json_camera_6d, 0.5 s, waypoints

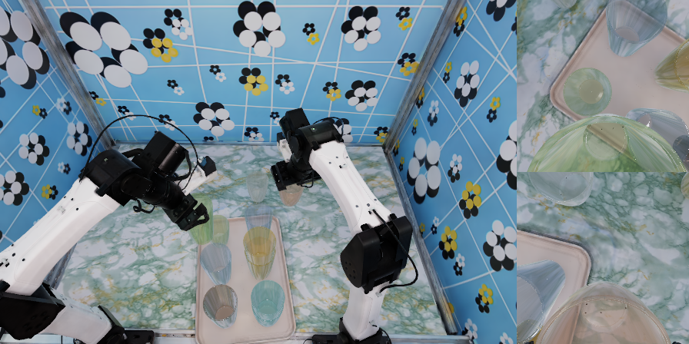R 92 26 820, -10 39 92, 94 -26 21, 74. L -153 84 712, 36 35 86, 64 58 -50, 84. Camera 889, -1 -64 -77
{"right": {"position": [0.092, 0.026, 0.820], "rotation": [-0.322, -0.883, 0.341, 0.942, -0.261, 0.211], "gripper": 0.074}, "left": {"position": [-0.153, 0.084, 0.712], "rotation": [0.680, -0.733, 0.016, 0.640, 0.582, -0.502], "gripper": 0.084}}

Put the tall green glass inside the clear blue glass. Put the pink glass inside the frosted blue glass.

{"right": {"position": [0.070, 0.027, 0.799], "rotation": [-0.345, -0.884, 0.316, 0.932, -0.282, 0.228], "gripper": 0.069}, "left": {"position": [-0.157, 0.079, 0.694], "rotation": [0.660, -0.752, -0.012, 0.650, 0.578, -0.494], "gripper": 0.080}}
